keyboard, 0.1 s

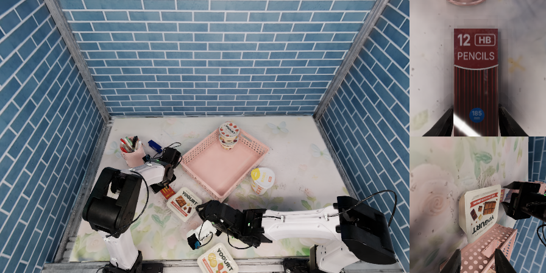R -2 769 292, -57 66 49, -50 -75 42, 38. L -187 857 456, -29 90 33, 75 0 66, 53. Camera 874, 1 77 64, 100 -1 0

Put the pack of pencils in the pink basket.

R> x1 L> r3 x20
